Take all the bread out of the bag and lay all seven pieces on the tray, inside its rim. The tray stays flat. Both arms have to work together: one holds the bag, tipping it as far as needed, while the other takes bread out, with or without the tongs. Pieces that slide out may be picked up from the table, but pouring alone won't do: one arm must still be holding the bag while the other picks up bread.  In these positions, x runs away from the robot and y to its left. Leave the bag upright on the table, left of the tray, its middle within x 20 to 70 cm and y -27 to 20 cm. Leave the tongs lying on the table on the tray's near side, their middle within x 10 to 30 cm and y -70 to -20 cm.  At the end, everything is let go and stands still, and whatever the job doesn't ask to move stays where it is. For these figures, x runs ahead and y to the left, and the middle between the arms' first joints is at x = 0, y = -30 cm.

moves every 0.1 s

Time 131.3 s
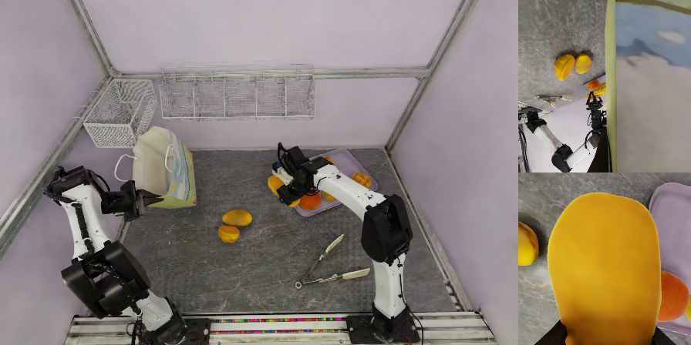C550 R526696385478594526580501560056 L427659356564560548475458587002

R532490543505520500490
R532489543504520500490
R533487543504521500490
R534488542504521500490
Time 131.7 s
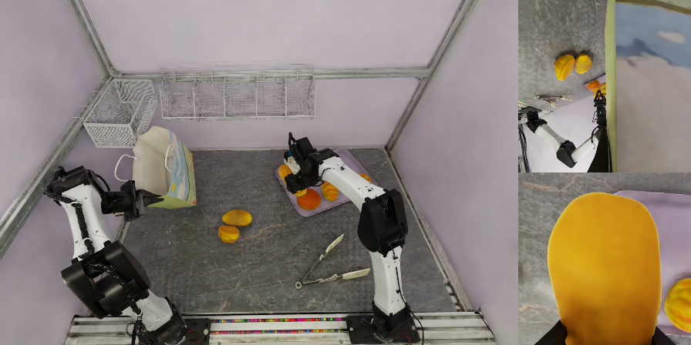C550 R534696398483593531589501545056 L427659356564560548475458587002

R536489540504521500490
R537490539503521500490
R536489538503520500490
R536491538503521499490
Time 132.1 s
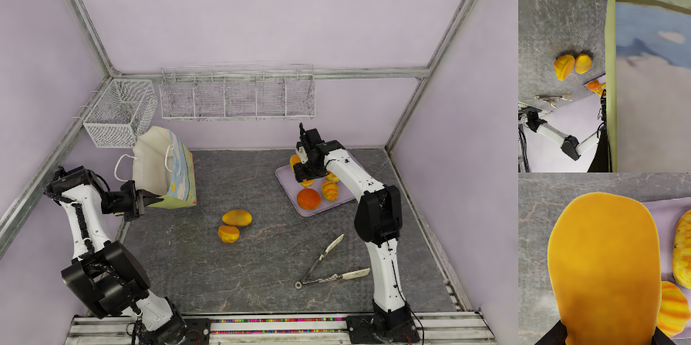C550 R543696409488593535596502528056 L427659356564560548475458587002

R537494537503522499490
R533495532502521499490
R530508525501517498490
R527519520499514498490
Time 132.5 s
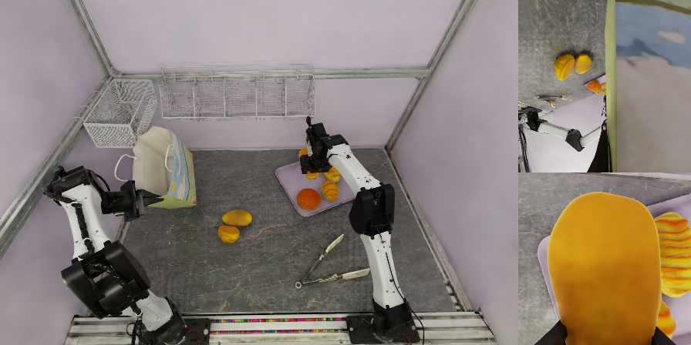C550 R551699419493593536599502512056 L427659356564560548475458587002

R523522515499511497490
R517523513500508497490
R513517511501506498490
R509511510503504498490
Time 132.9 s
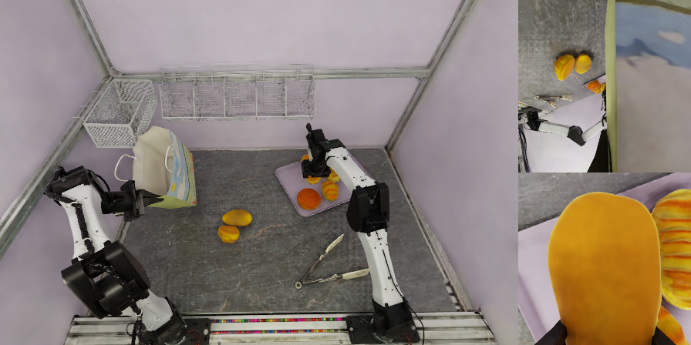C550 R553709420496595532600501507056 L427659356564560548475458587002

R509512509503504498490
R509514507502504498490
R509510508502504498490
R509506508503504498490
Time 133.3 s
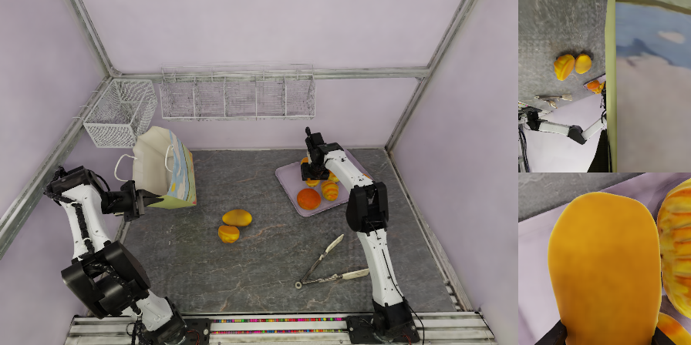C550 R553714420497595531600501507056 L427659356564560548475458587002

R509505508503504498490
R510505507502503498490
R509505507502503498490
R510506507502503498490
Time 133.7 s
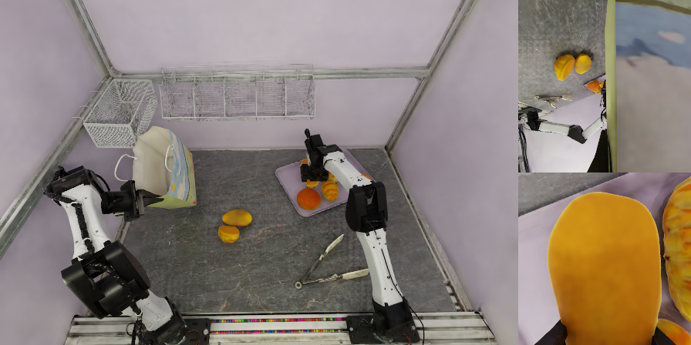C550 R553716421497595531600501507056 L427659356564560548475458587002

R510505507502503498490
R510503506502503498490
R510500506502503498490
R510499506502503498490
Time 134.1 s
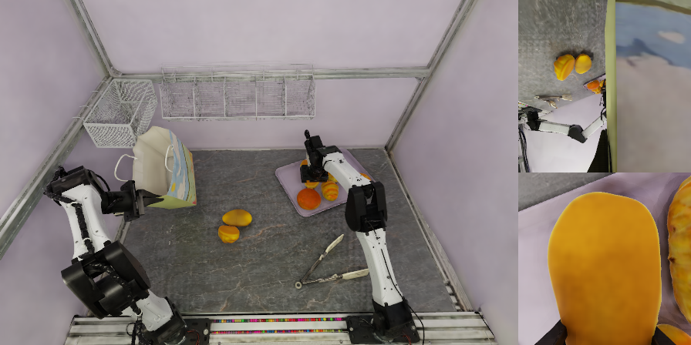C550 R553718421497595531600501507055 L427659356564560548475458587002

R510498506502503498490
R510498506502503498490
R509498505502503498490
R506497504502503498490
R503498503
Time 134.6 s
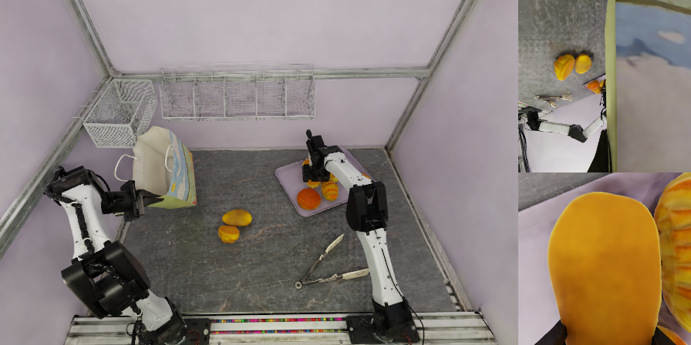C550 R556718422499595532600499504055 L427659356564560548475458587002

R500498502
R499498501
R498498501
R498498501
R498498501
R498497501
R498498501
R499498501
R499498501
R500498501
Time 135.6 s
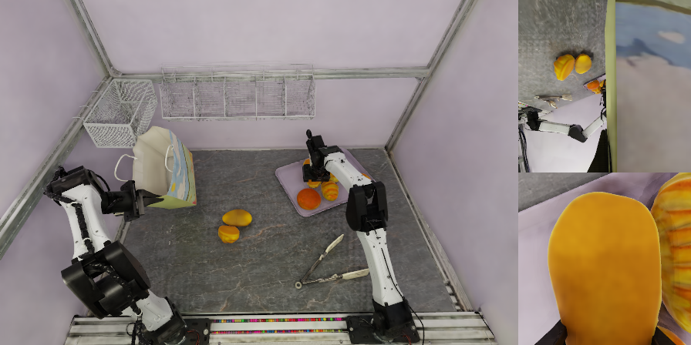C550 R556718422500595532600499503055 L427659356564560548475458587002

R499498501500499501527
R500499500500499501527
R499499500500499501520
R499502498
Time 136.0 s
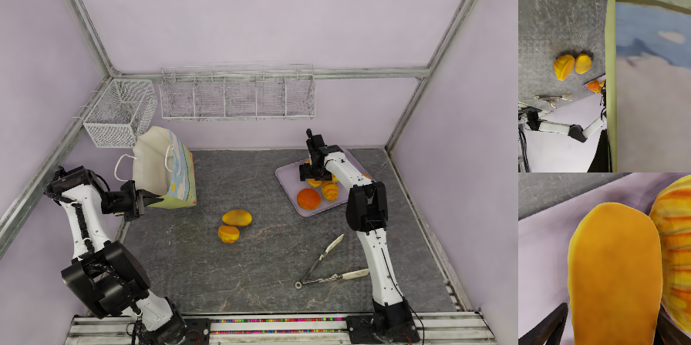C550 R556717423500594533600499503081 L427659356564560548475458587002

R499502498
R499502498
R499502498
R499502498
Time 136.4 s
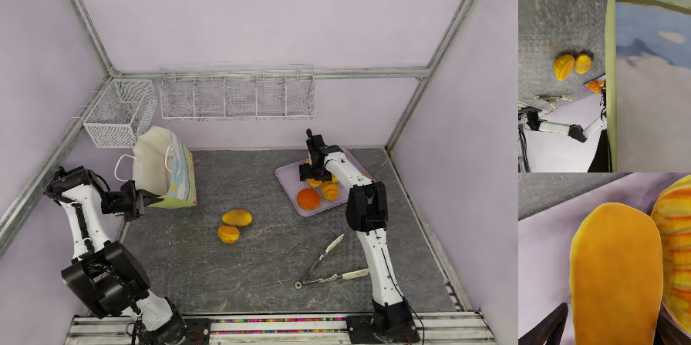C550 R556717423499594533600500503081 L427659356564560548475458587002

R500477498502500500500
R500453498504500501500
R493439493505496501500
R486425490508493502500
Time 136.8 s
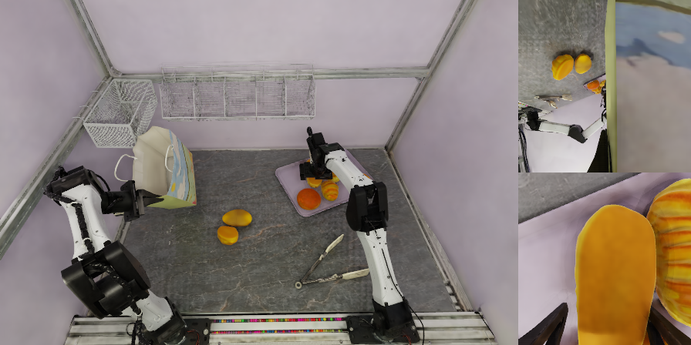C550 R556712422499595533600500504081 L427659356564560548475458587002

R478432483508485502500
R469445477507479502500
R463466471504474501500
R460482470502472500500
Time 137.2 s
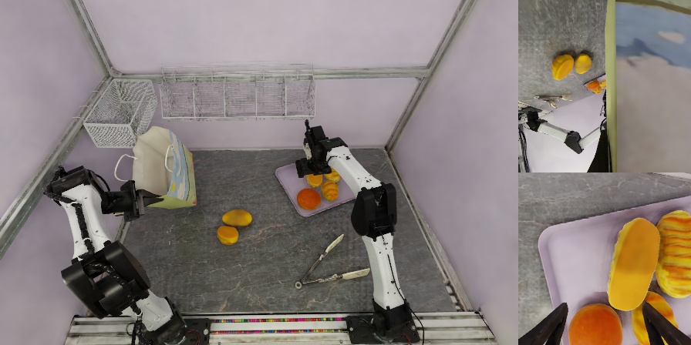C550 R547700415491593536597500523081 L427659356564560548475458587002

R471487480502479500500
R471484481503479501500
R470479480505478502500
R477478484505483502500
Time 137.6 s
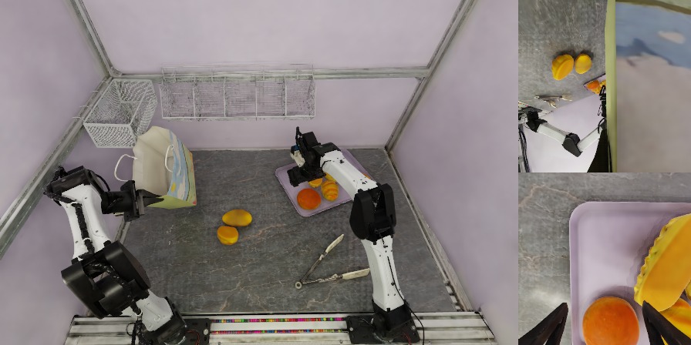C550 R539702408485594531590501543081 L427659356564560548475458587002

R471476481505480502500
R467477479505477503500
R475480481504482502500
R472480478504480502500
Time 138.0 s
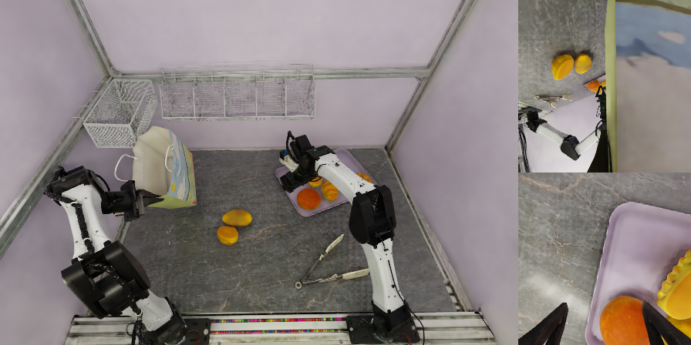C550 R531701402478594528580501560081 L427659356564560548475458587002

R469480476504478503500
R476480481504482503500
R471480477503480503500
R469480475503478503500
